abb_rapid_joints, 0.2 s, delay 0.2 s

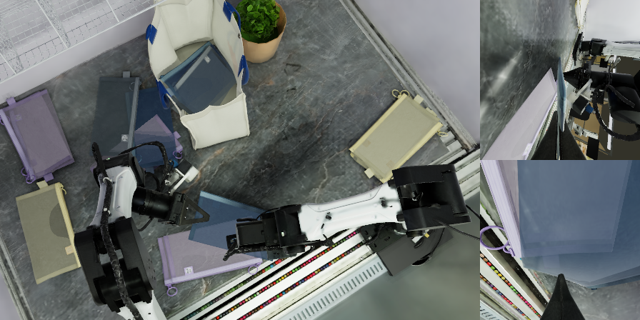R joints 68 102 60 -44 0 0, 119 -14 21, 3 7 -100, 92 -38 0, 0. L joints -14 128 86 -91 52 49, 240 107 82, -62 -66 -43, -27 -33 90, 3. Camera 102 87 1010, 22 -13 -97, -51 -86 0
T_ROB_R: MoveAbsJ [68.1,102.1,59.5,-43.8,0.1,-0.5], vmax, fine, tool0;
T_ROB_R: g_MoveTo 0.0;
T_ROB_L: MoveAbsJ [-14.2,128.0,85.5,-91.0,52.0,49.5], vmax, fine, tool0;
T_ROB_L: g_MoveTo 2.9;

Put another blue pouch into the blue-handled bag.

T_ROB_R: MoveAbsJ [66.1,96.6,68.8,-63.1,1.1,1.4], vmax, fine, tool0;
T_ROB_L: MoveAbsJ [-12.7,123.6,80.0,-91.0,64.0,48.8], vmax, fine, tool0;
T_ROB_L: g_MoveTo 0.0;
